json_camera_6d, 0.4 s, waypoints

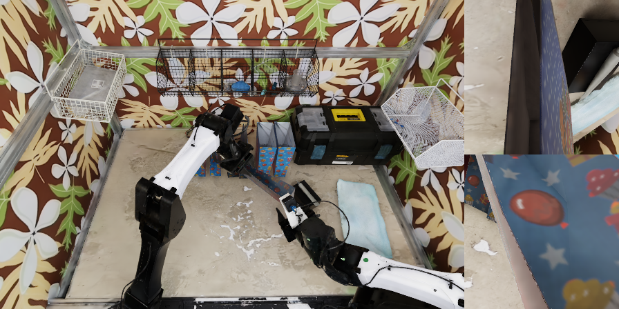R 166 162 794, -31 -48 82, 87 -50 4, 52. L 58 53 826, 56 56 61, 61 -78 16, 22. Camera 878, 0 -62 -78
{"right": {"position": [0.166, 0.162, 0.794], "rotation": [-0.387, -0.724, -0.571, 0.868, -0.496, 0.039], "gripper": 0.052}, "left": {"position": [0.058, 0.053, 0.826], "rotation": [-0.562, -0.284, 0.777, 0.611, -0.775, 0.159], "gripper": 0.022}}

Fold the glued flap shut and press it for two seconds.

{"right": {"position": [0.164, 0.163, 0.794], "rotation": [-0.386, -0.722, -0.574, 0.862, -0.503, 0.053], "gripper": 0.052}, "left": {"position": [0.061, 0.056, 0.826], "rotation": [-0.554, -0.273, 0.786, 0.618, -0.767, 0.169], "gripper": 0.019}}
